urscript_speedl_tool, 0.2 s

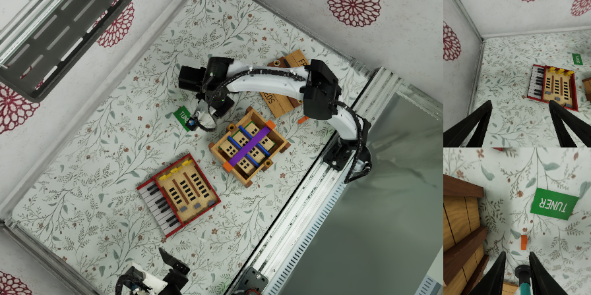R -24 913 295, -6 100 -8, -75 1 66, 35. L -173 757 -151, -57 64 51, 67 1 75, 89. Camera 985, 0 98 19, 100 0 0

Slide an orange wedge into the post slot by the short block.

speedl(in_tool([-0.007, 0.016, 0.029, -0.03, 0.00, -0.01]), a=5) # right
rq_move(157) # right
speedl(in_tool([0.000, 0.000, 0.000, 0.00, 0.00, 0.00]), a=5) # left
rq_move(10) # left
